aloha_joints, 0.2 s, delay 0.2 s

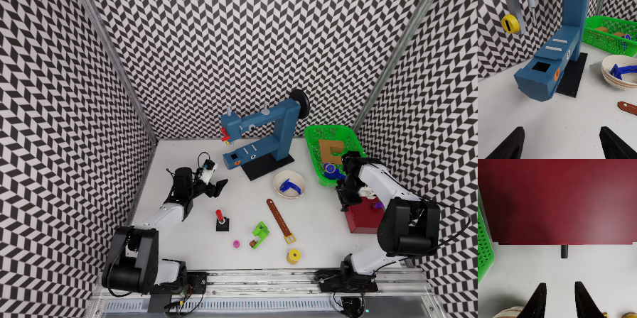R joints -6 91 67 -66 6 85, 271 -349 105, -2 -10 -99, -100 2 2, 32. L joints -8 77 34 20 32 15, 364 164 170, 69 -63 -35, -68 -74 -1, 74. Camera -120 72 884, 63 1 -78, -1 -100 -2
[-0.142, 1.352, 0.592, 0.343, 0.557, 0.255, 0.82, -0.102, 1.588, 1.173, -1.148, 0.097, 1.487, 0.36]

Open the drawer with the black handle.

[-0.142, 1.352, 0.592, 0.343, 0.557, 0.255, 0.82, -0.114, 1.570, 1.132, -1.123, 0.116, 1.503, 0.35]
